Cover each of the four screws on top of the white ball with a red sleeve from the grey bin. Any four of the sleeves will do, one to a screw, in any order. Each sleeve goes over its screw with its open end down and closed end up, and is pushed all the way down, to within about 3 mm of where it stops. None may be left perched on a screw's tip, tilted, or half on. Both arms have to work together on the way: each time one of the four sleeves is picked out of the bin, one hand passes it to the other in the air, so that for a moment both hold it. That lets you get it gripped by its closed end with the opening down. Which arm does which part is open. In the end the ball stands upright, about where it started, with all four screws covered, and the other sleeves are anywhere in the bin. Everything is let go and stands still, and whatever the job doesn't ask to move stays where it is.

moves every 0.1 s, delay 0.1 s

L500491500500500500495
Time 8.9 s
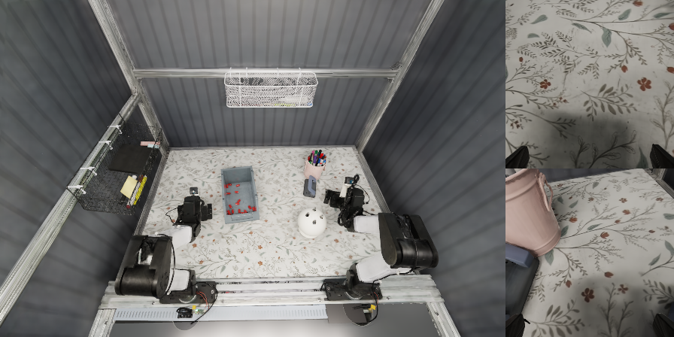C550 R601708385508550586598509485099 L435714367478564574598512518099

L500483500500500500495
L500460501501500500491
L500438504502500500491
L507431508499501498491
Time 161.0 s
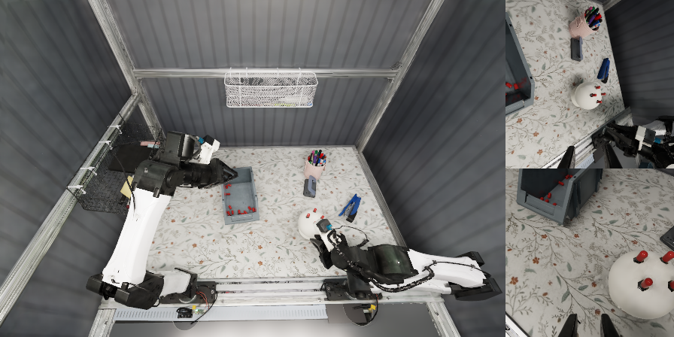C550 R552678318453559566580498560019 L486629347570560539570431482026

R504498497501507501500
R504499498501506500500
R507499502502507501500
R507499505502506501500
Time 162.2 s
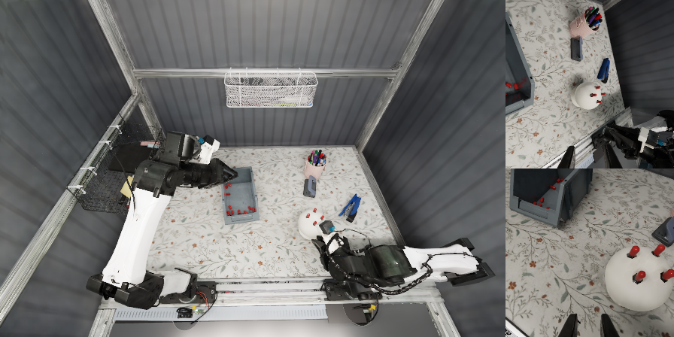C550 R554677317457557570584498554019 L486629347570560539570431482026

hold
hold
hold
hold
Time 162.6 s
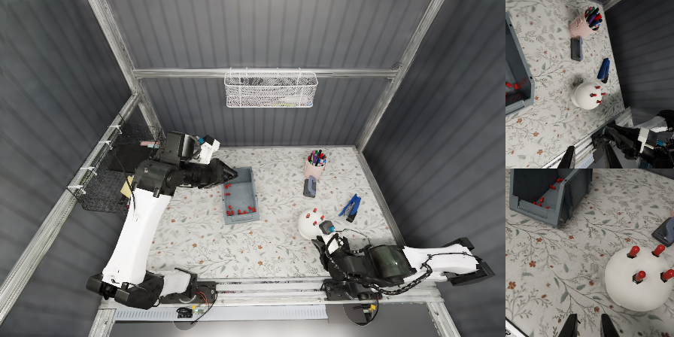C550 R553677317457557570584498554019 L486629347570560539570431482026

hold
hold
hold
hold
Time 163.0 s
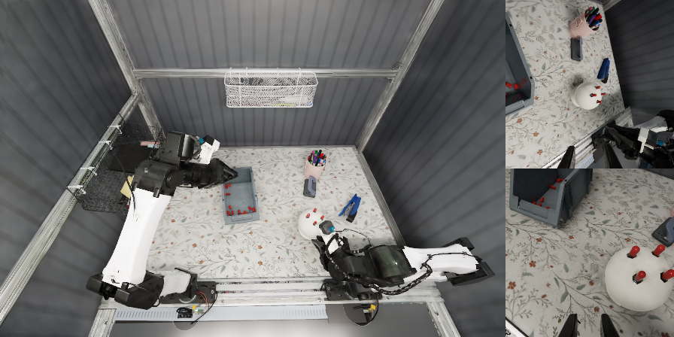C550 R553677317457557570584498554019 L486629347570560539570431482026

hold
hold
hold
hold
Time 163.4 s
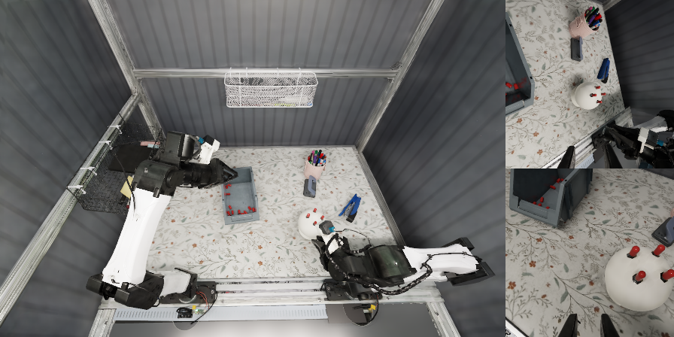C550 R553677317457557570584498554019 L486629347570560539570431482026

hold
hold
hold
hold
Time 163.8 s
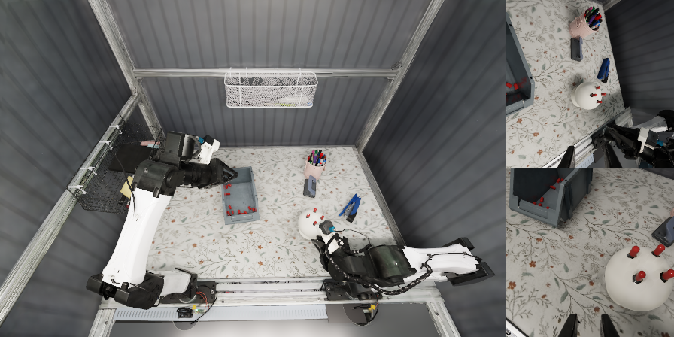C550 R553677317457557570584498554019 L486629347570560539570431482026

done
